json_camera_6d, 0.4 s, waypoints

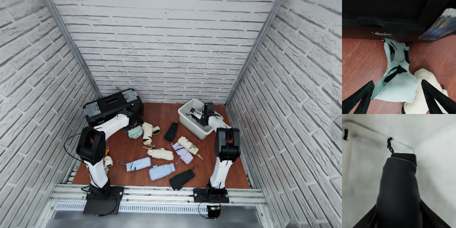R 236 36 1038, -5 4 100, 57 -82 6, 53. L -283 82 966, -28 23 93, 82 -45 36, 94. Camera 915, 3 -63 -78
{"right": {"position": [0.236, 0.036, 1.038], "rotation": [-0.821, -0.570, -0.020, 0.568, -0.821, 0.062], "gripper": 0.053}, "left": {"position": [-0.283, 0.082, 0.966], "rotation": [-0.497, -0.865, 0.066, 0.821, -0.445, 0.357], "gripper": 0.094}}

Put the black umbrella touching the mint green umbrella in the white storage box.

{"right": {"position": [0.237, 0.042, 1.079], "rotation": [-0.826, -0.552, -0.111, 0.557, -0.830, -0.024], "gripper": 0.012}, "left": {"position": [-0.288, 0.083, 0.965], "rotation": [-0.492, -0.869, 0.058, 0.811, -0.432, 0.395], "gripper": 0.094}}
